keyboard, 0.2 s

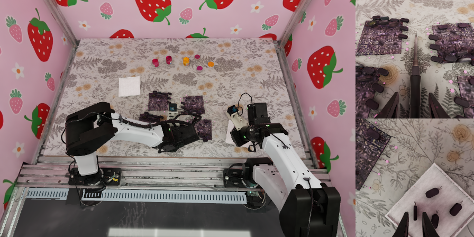R 228 796 340, -19 91 37, 88 -1 48, 19. L -33 796 390, 0 65 76, 100 2 -2, 40. Camera 832, -2 89 46, 100 2 0

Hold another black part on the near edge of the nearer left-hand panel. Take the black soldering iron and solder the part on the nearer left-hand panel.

R> f5 s1 x1 L> a1 f4
